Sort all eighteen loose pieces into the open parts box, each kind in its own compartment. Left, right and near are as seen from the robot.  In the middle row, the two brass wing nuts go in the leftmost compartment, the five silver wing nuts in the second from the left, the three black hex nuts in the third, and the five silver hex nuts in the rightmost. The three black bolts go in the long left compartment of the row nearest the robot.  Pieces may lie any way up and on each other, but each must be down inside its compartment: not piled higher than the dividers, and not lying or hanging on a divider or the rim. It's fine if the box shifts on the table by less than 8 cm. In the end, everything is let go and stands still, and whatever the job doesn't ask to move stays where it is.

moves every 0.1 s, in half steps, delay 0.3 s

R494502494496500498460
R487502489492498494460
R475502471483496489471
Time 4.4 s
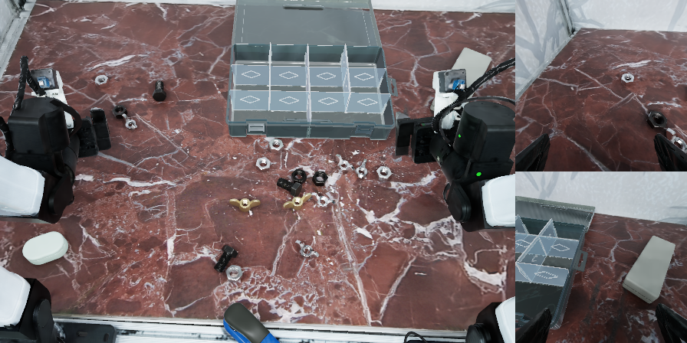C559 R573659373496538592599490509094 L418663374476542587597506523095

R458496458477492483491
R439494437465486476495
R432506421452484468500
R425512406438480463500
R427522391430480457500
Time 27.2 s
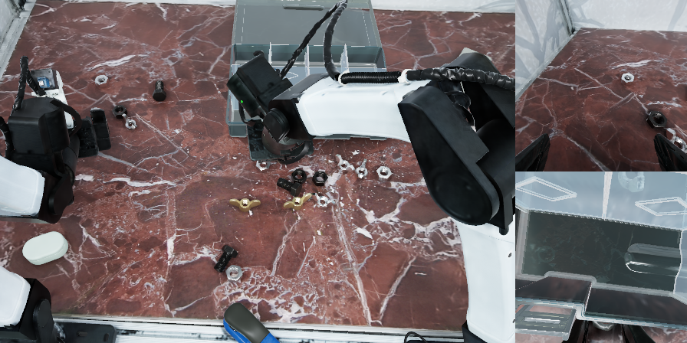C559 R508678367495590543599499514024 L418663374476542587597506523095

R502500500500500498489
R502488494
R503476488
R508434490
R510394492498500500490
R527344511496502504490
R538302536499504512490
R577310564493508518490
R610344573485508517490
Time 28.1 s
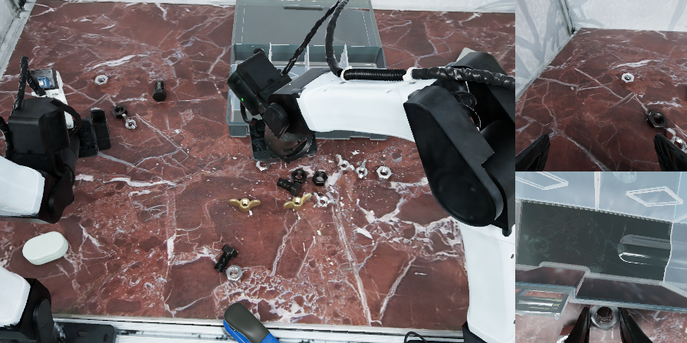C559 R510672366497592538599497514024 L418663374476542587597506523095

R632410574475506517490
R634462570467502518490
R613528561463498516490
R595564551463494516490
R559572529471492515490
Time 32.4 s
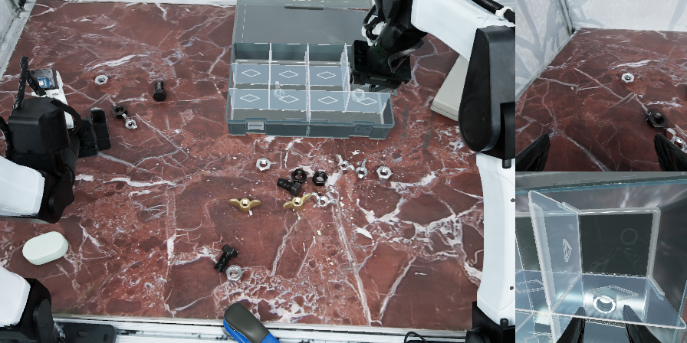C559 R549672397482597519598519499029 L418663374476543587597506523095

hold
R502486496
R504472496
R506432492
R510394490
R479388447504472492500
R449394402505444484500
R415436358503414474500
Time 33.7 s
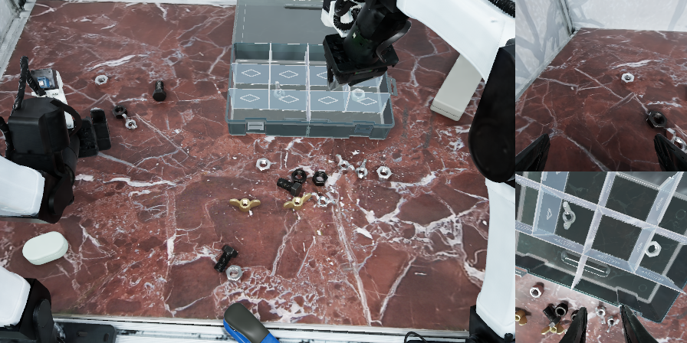C559 R530652373484598513588508547029 L418663374476543587597506523095

R444554421509420482500
R459556442509436486500
R480544469508458492500
R495536486506474494500
R504524500506486494500
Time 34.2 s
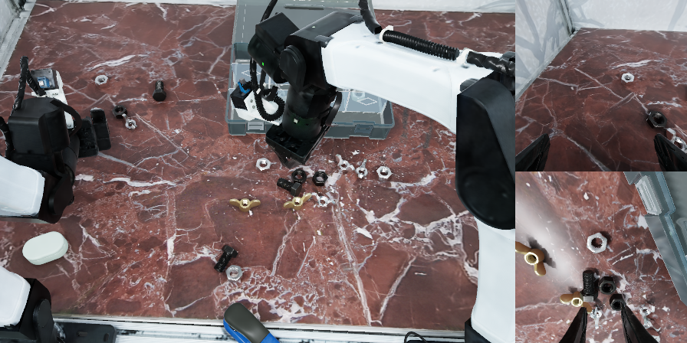C559 R512664349492600506546498589029 L418663374476543587597506523095

R508520502504490494500
R514518499502494494500
R516518495500496492500
R516518493498496492500
R516518493498498492500
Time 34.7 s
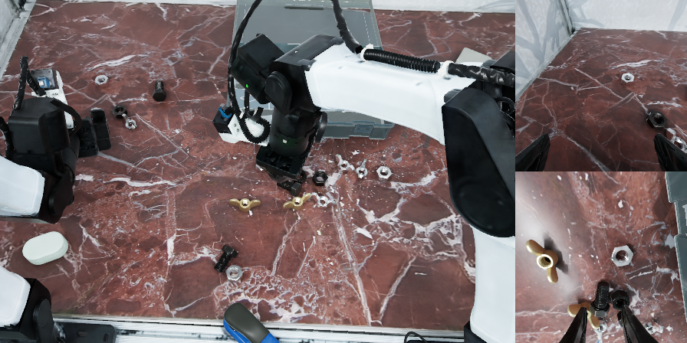C559 R510666348491599508537495593029 L418663374476543587597506523095

R514516493498498494500
R512512495
R506508498
R502504502
hold
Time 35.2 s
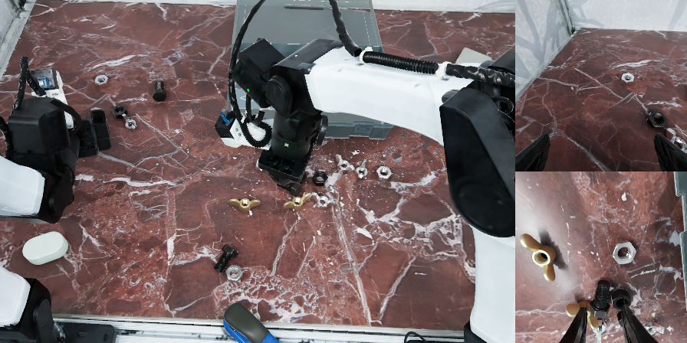C559 R511668347494600508535495593029 L418663374476543587597506523095

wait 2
R500512500
R498522500500502500500
R498532502498504500500
R498538504
R496538504
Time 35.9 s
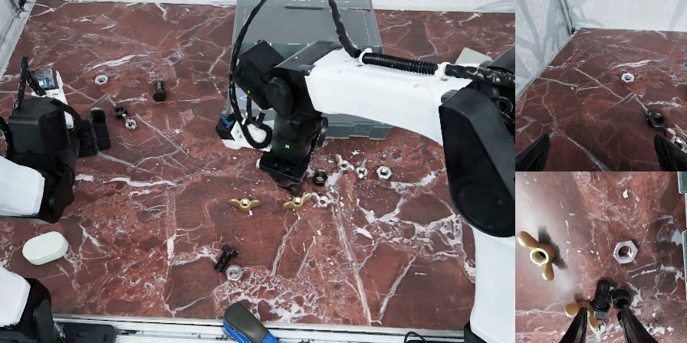C559 R511669347494599508535494594029 L418663374476543587597506523095

R496536502
R494530502
R494524504
R496518504
R498512502
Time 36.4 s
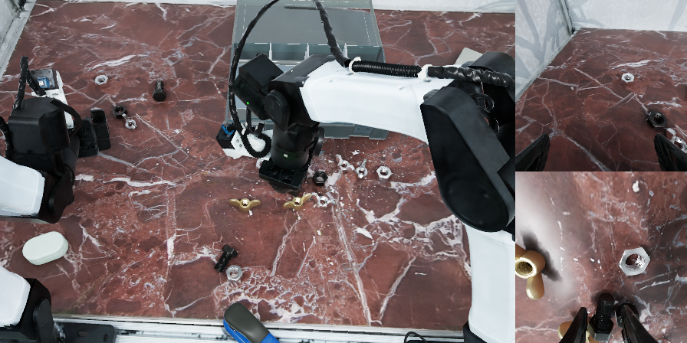C559 R511675347495600507535495594029 L418663374476543587597506523095

R498510500
R498508498
R500508498
R502506498
R502506498
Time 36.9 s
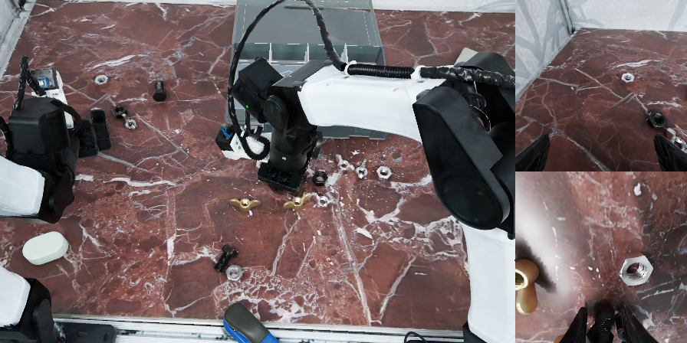C559 R511677348494599508535494594029 L418663374476543587597506523095

R500506496
R500506496
hold
hold
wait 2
R500500500500502500478
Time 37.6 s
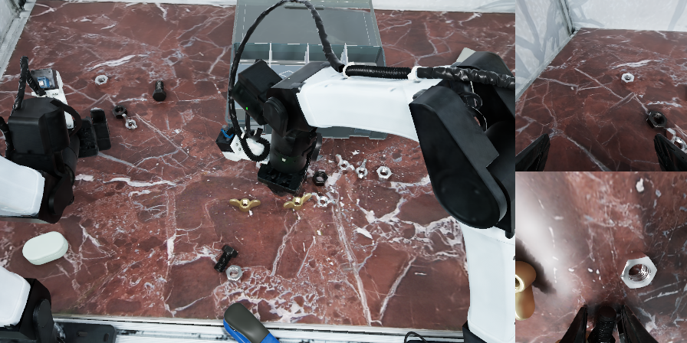C559 R511678348495600508536495593029 L418663374476543587597506523095

R500500500500500500478
R500498500500500500489
R500498500500500500492
R500498500500500500493
R500498500500500500493
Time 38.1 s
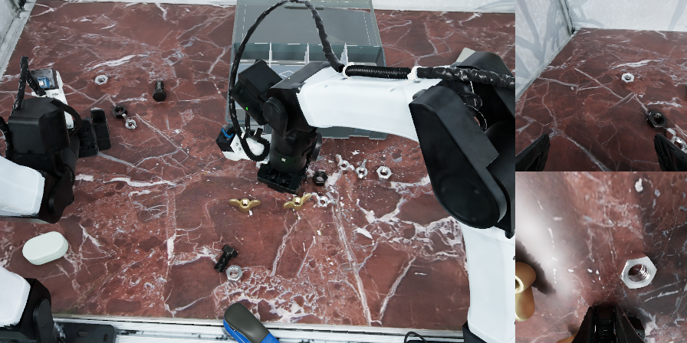C559 R511678348494600507537495593015 L418663374476543587597506523095

R500486498
R502474498
R503440512502496504490
R501406528502492508490
R498376574507480520490
R499360612514468531490
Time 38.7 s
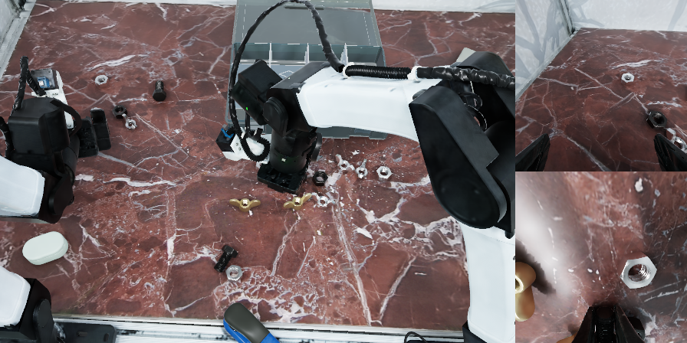C559 R511678347495600507537496593015 L418663374476543587597506523095

R506380634516458537490
R508414634516448537490
R501466610512446531490
R492496590509448528490
R486514549507458520490
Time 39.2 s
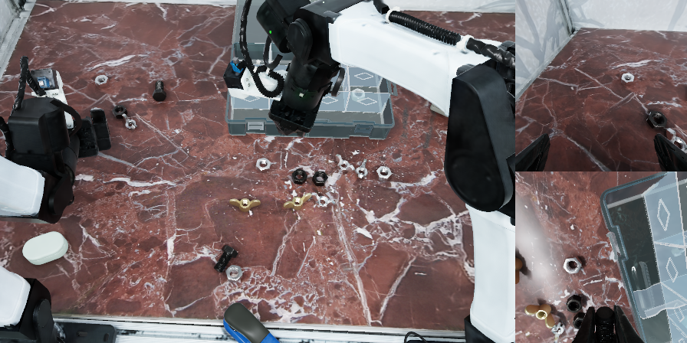C559 R513656371477596515527492596015 L418663374476543587597506523095

R481516527509470516490
R482516509509480514490
R480522507509486512490
R484528507506490510490
R485528511508492510490
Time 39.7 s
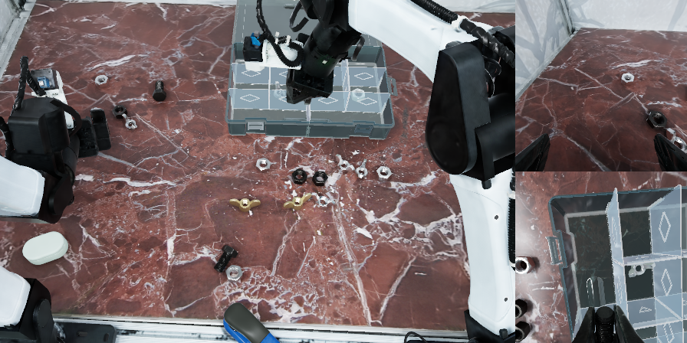C559 R514661382466594510509492599015 L418663374476543587597506523095

R485524513508494508490
R485520511506494508490
R487508513506494508490
R488500511506494508490
R488494509506494508490
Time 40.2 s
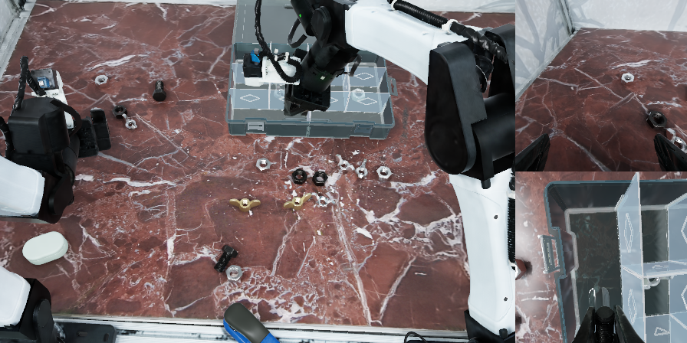C559 R514669382465593510507492599015 L418663374476543587597506523095

R488494507506494506490
R488492507504496506490
R488490505504496506490
R490490504504496506490
R490490504504496506490
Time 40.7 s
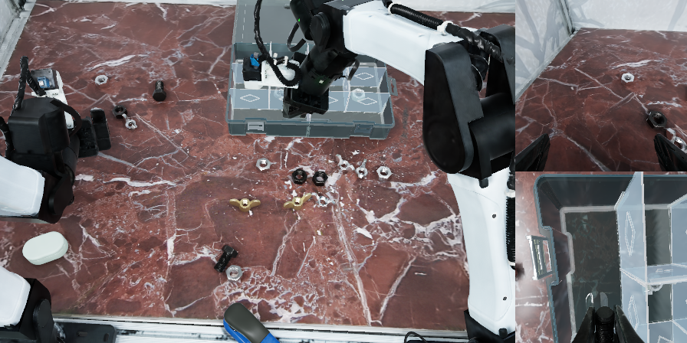C559 R513670382464593511507491599015 L418663374476543587597506523095

R494492504502496504490
R496494502
R498494500
R498494502
R498496502
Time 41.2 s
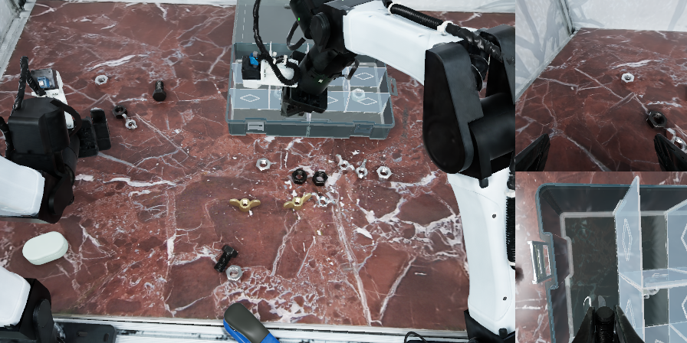C559 R512670383462592511505490599015 L418663374476543587597506523095

R500496502
R500496502
R500496502
R498496502
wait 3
R502504498
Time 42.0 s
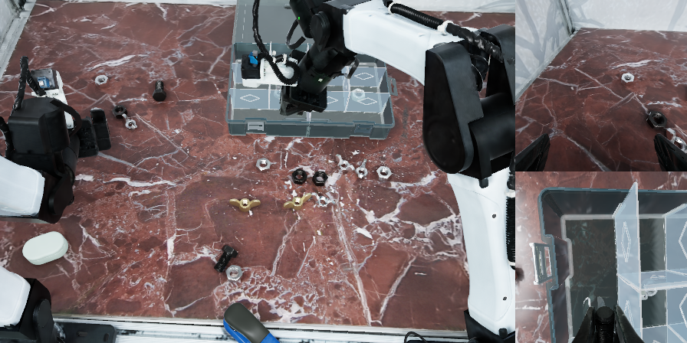C559 R512669383461591512505489599015 L418663374476543587597506523095

hold
hold
hold
R502502500500502500514
R502502500500502500506
hold
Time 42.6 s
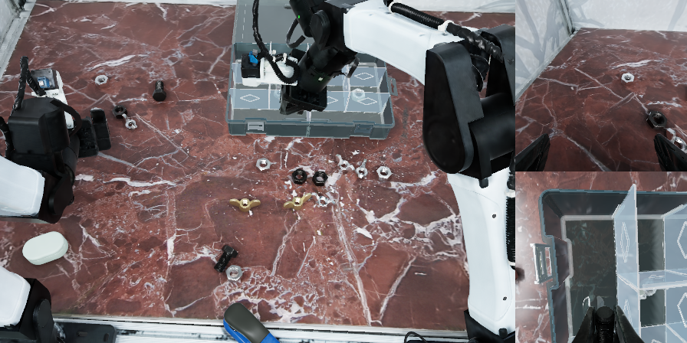C559 R512669383462592511505490599015 L418663374476543587597506523095

hold
hold
hold
hold
R504488498
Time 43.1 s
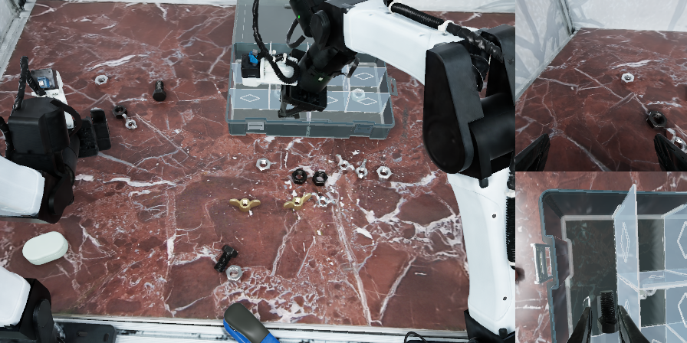C559 R512669383461592511505490599021 L418663374476543587597506523095

R506474496
R513432487500500498518
R521392481500500496518
R543390432495500486510
R564400385495500474500
R581462352488500467500
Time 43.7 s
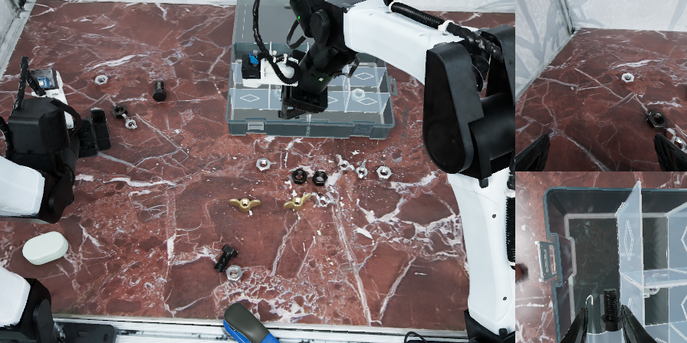C559 R513667381463592508505493600038 L418663374476543587597506523095

R583522348486502461500
R562562383486502465500
R550574419493502470500
R530546466503502482500
R519520489510502490500
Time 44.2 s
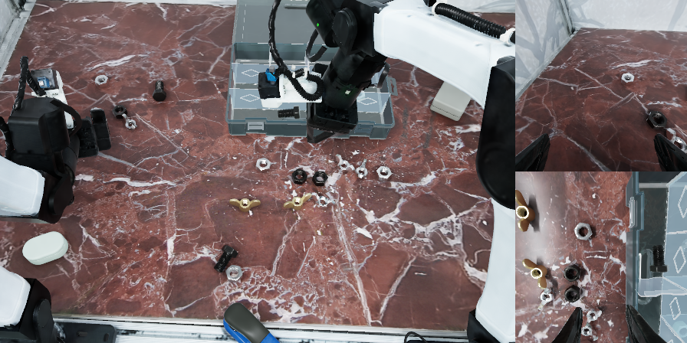C559 R525662355478598499503502600038 L418663374476543587597506523095

R508494506514502495500
R504486506512500497500
R506484504510500496500
R506486502506500496500
R506486498506500496500
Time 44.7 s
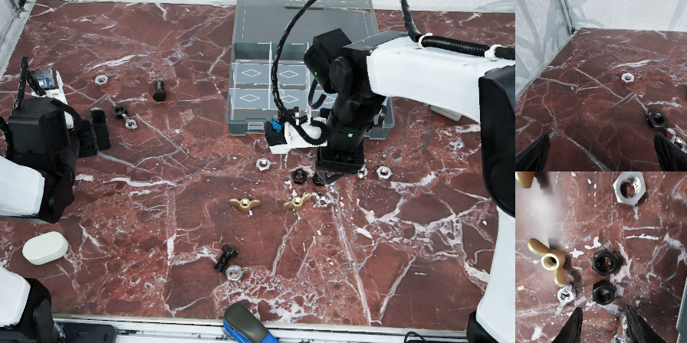C559 R528671351484599498505503600038 L418663374476543587597506523095

R508486498504500496500
R508486498504500496500
R506486498
R506492496
R504498494
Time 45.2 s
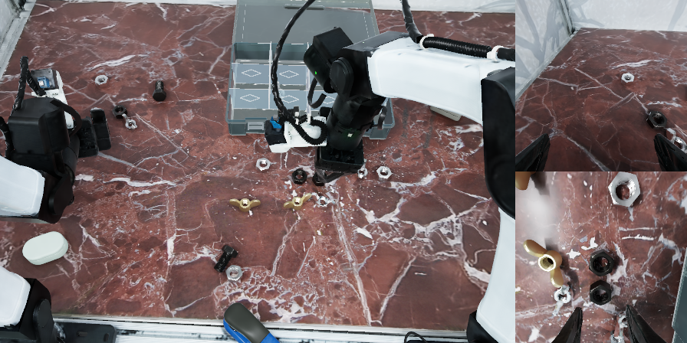C559 R528670351484599500505501600038 L418663374476543587597506523095

R504502494
R504502496
hold
hold
hold
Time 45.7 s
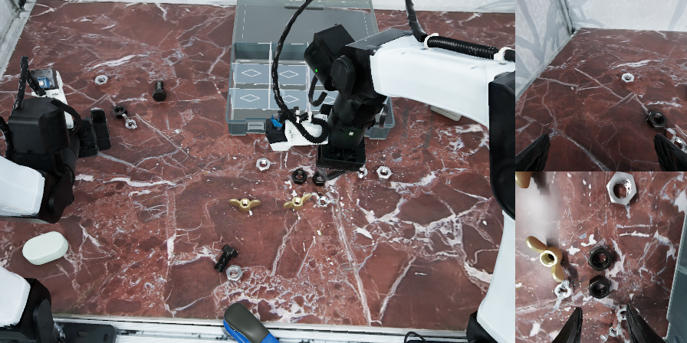C559 R529669351486599501505500600038 L418663374476543587597506523095

hold
R498516498
R496530496500502500500
R492542500
R486546507
R487542513
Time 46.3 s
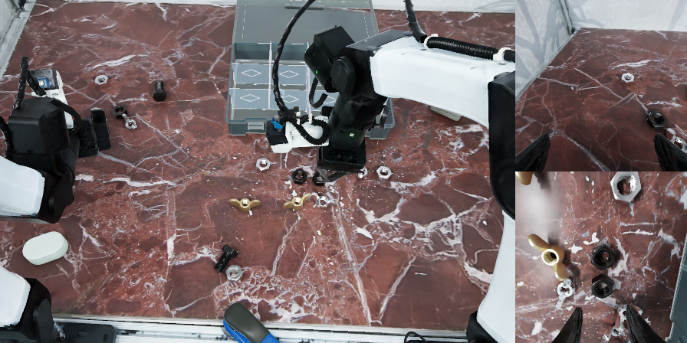C559 R530671350487599500505501600038 L418663374476543587597506523095

R488542511
R492536508
R492530508
R494524506
R494522506
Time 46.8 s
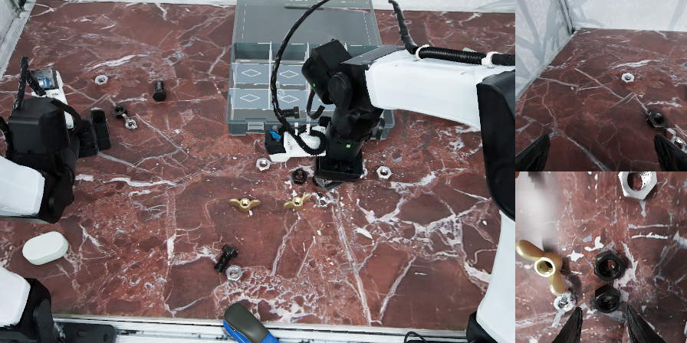C559 R529675349486599501506500600038 L418663374476543587597506523095

R496522504
R496522504
R496518502
R498510502
R498502504
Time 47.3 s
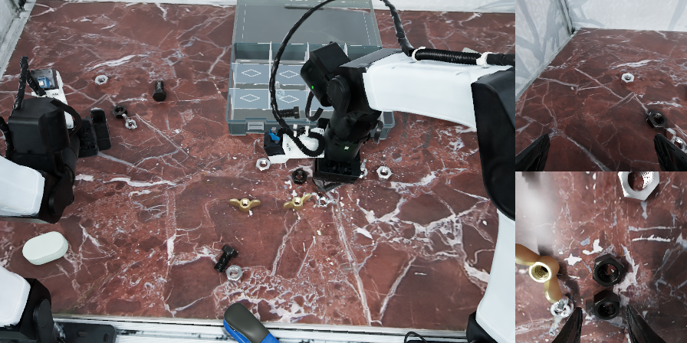C559 R528677350486599501506500600038 L418663374476543587597506523095

hold
hold
hold
R500500500500502500474
R500500500500502500474
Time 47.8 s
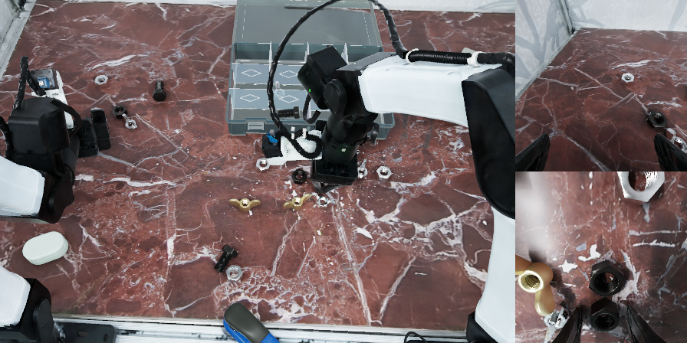C559 R528678350486599501506500600038 L418663374476543587597506523095

R500500500500502500485
R502500500500502500490
R500500498500500500490
R500500498500500500490
R504486498
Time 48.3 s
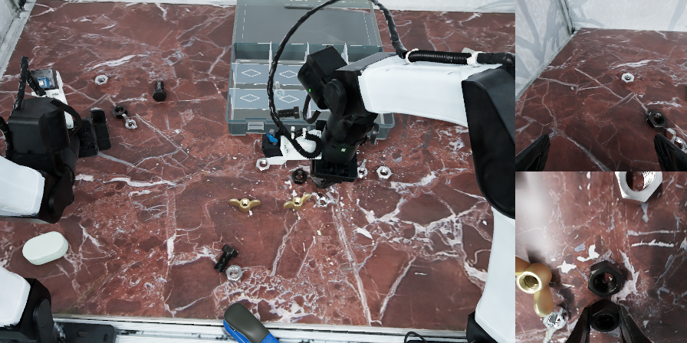C559 R528678350486599501506500600023 L418663374476543587597506523095

R506470498
R505432514500514502490
R505392530500528502490
R502370576504566510490
R509370610505602514490
R518402623499626520490
R518440625491638524490
R514480619483640531490
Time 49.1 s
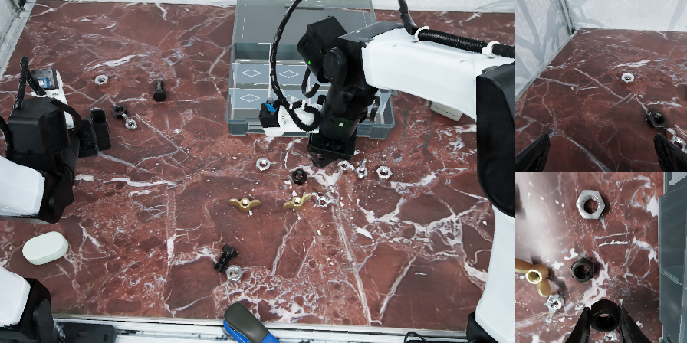C559 R526662361483598508530497595023 L418663374476543587597506523095

R510490622482640535490
R504494614486628539490
R501492608492616540490
R498506578494588534490
R493514564499564528490
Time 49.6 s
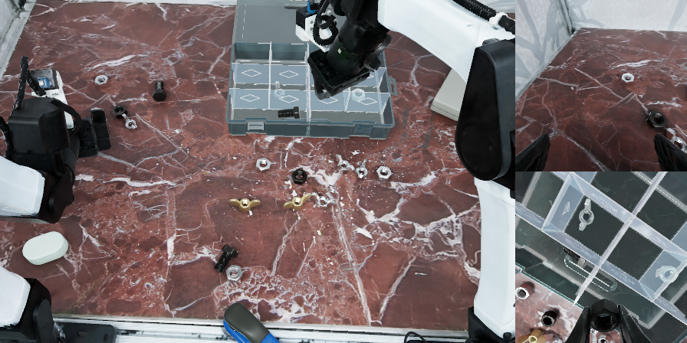C559 R530658387481596520591510541023 L418663374476543587597506523095

R490522545503538520490
R490522535507520516490
R491528526509510512490
R495536522508506510490
R495532522508504508490
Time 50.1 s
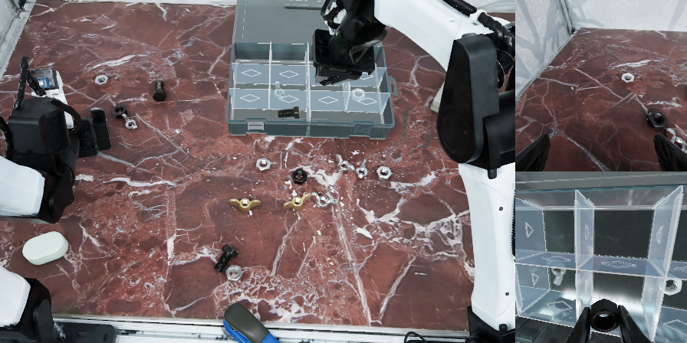C559 R530664395479595523598522502023 L418663374476543587597506523095

R495524524508502508490
R495514520506500508490
R497510514504500506490
R498506510504500506490
R498504508
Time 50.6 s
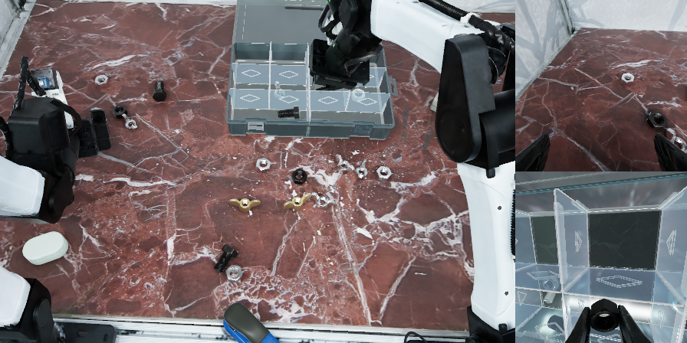C559 R530670397478594525597523500023 L418663374476543587597506523095

R500502506
R500500504
hold
hold
hold
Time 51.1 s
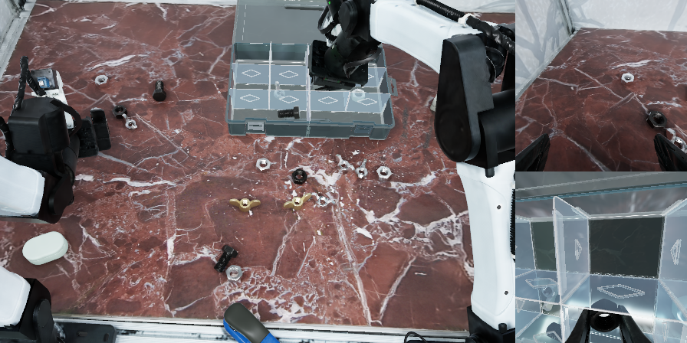C559 R530671398476593527597525500023 L418663374476543587597506523095

hold
hold
hold
R500498500500500500514
R500498500500500500506
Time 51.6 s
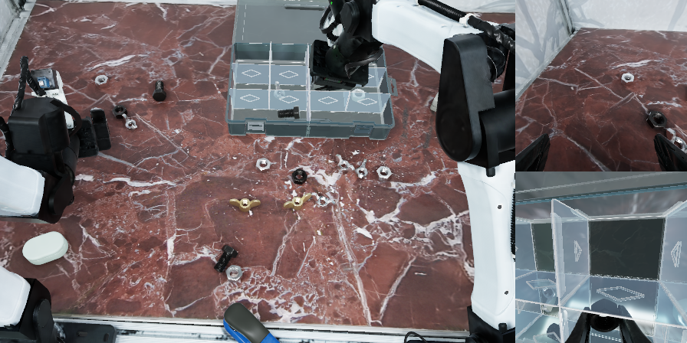C559 R530671398475593527597526500023 L418663374476543587597506523095

R502486498
R504474496
R508434492 L500502504496500500460
R513396485 L500502510492502500460
R542372452502500494521 L503502524480504499473
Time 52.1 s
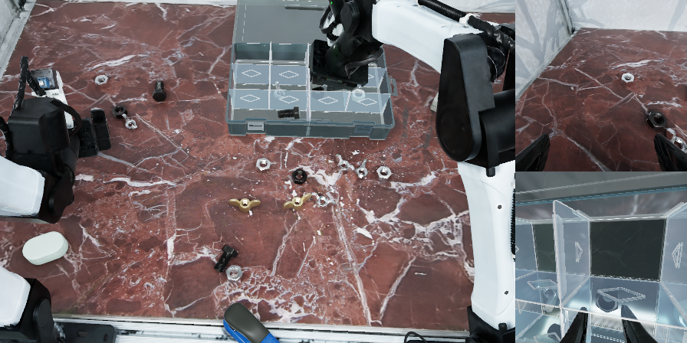C559 R529671398475593527597526500029 L418663374476543587597506523095

R566358423506500492521 L506500538470506499493
R595376389509502486512 L509498552454510498500
R610406375511502481500 L509508554438514499500
R616446370509500478500 L511522554422518498500
R616464376511500475500 L514548545406522497500
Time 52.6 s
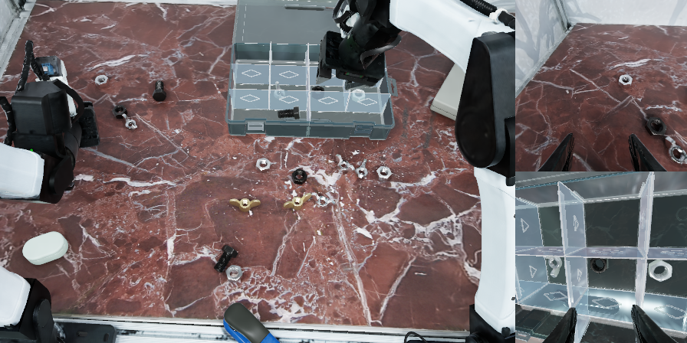C559 R537656386477594524597524497049 L419661381478550584598508521050

R615468384513498473500 L515570529398526495500
R617466386515498473500 L515576517396528493500
R611464396515498475500 L514574499403526491500
R605470397513498475500 L513568487411524490500
R590476410507496478500 L511560469425520490500
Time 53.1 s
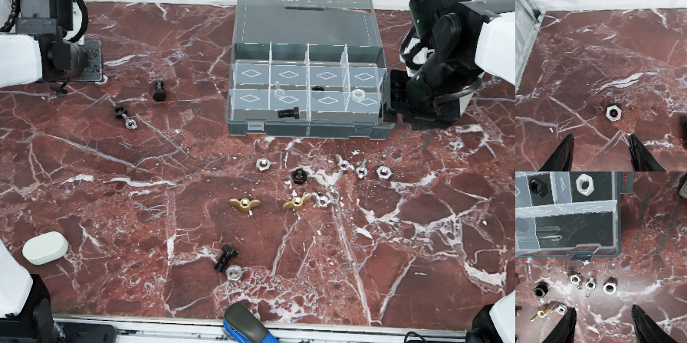C559 R560651356489597523599513494049 L421659403488579560599511505050

R574480420505494478500 L510550463435518491500
R554484447503494482500 L506540456450512492500
R538488462501494484500 L502530458462508494500
R525490479499494488500 L500522458472506495500
R517492487500494490500 L498516466478504495500
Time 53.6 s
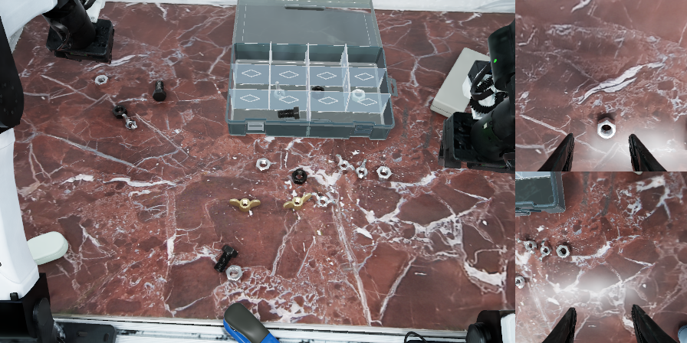C559 R576647338498596529600504493049 L423667410496595530599507491050

R514490493502496492500 L497512472484502497500
R512490495504498492500 L497512476486502497500
R510490498504498492500 L497514478486502497500
R510490498504498492500 L497512478488500499500
R508492500502498494500 L497512482490500498500
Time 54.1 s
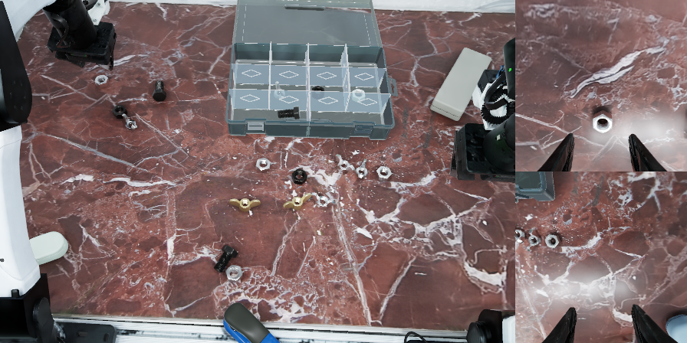C559 R578647336499596527600502495049 L423668407498597523599505488050

R506494500 L499508486492500498500
R502496500 L500506492
R502496502 L500504498
R500494504
R500494504 L500496504
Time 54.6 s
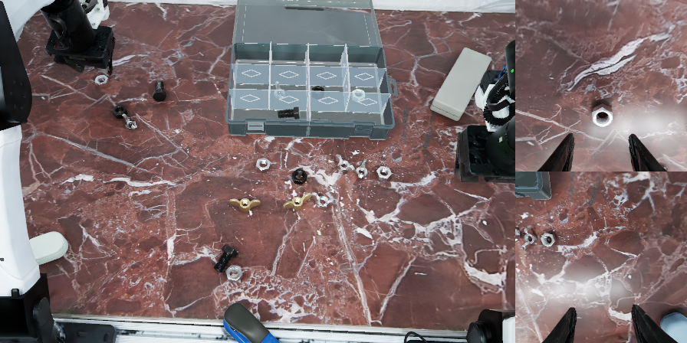C559 R579647335502596528600499496049 L423669404499598517599503488050

R498494504 L500496504
R500494504
R500494504
R500496504
hold
